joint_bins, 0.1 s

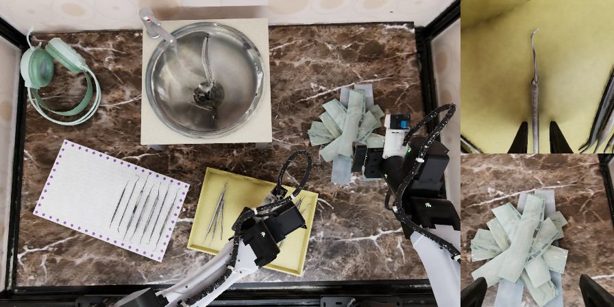R joints -5 89 54 -16 -3 -5, 401 -332 115, 63 0 -78, 1 -100 1, 94. L joints -60 123 87 -50 -3 -26, 214 -49 21, 8 -4 -100, -55 -83 -1, 20. Camera 282 2 885, 13 1 -99, -1 -100 -2

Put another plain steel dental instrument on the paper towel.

128 128 128 128 128 128 255 128 128 128 128 128 128 57
